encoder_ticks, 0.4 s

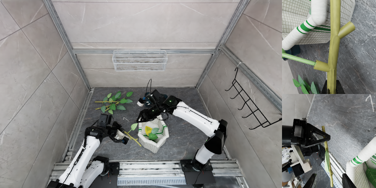R joints 48 97 96 -57 -32 28, 214 61 258, -10 70 -71, 45 -60 -66, 37. L joints -14 52 42 -50 27 110, 196 178 155, 32 -55 -77, -64 47 -60, 9. Camera -127 77 902, 65 -3 -76, -4 -100 1
2590,3153,3136,1402,1679,2362,37,1889,2639,2526,1475,2357,3305,9

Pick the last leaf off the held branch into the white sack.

2626,3217,3160,1397,1674,2420,38,1889,2639,2526,1475,2357,3305,0
